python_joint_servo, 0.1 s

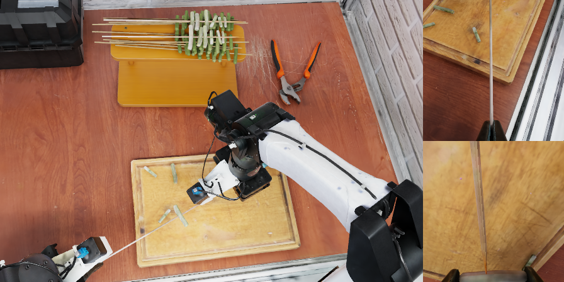R joints 33 97 70 -65 1 -88, 249 -151 88, -2 -2 -100, 87 50 -3, 53. L joints -67 25 20 -40 -5 -5, 90 123 106, 35 -61 -71, -87 -50 -1, 1. Camera -4 -5 872, 40 -11 -91, -5 -99 10
right.servo_j([0.572, 1.686, 1.224, -1.130, 0.016, -1.534])
right.gripper.move(0.053)
left.servo_j([-1.177, 0.440, 0.353, -0.698, -0.095, -0.082])
left.gripper.move(0.001)

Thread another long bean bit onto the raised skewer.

right.servo_j([0.578, 1.657, 1.240, -1.159, 0.008, -1.529])
right.gripper.move(0.050)
left.gripper.move(0.000)
